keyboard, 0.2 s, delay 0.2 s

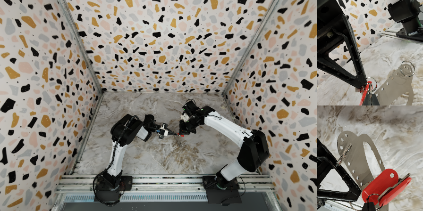R 155 732 396, -39 92 1, 92 39 -3, 2. L 121 752 397, 95 0 -32, -26 55 -79, 2. Camera 874, 2 76 64, 100 -3 0

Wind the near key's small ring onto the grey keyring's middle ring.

R> a1 w1 k4 e2 l3 x2 L> x2
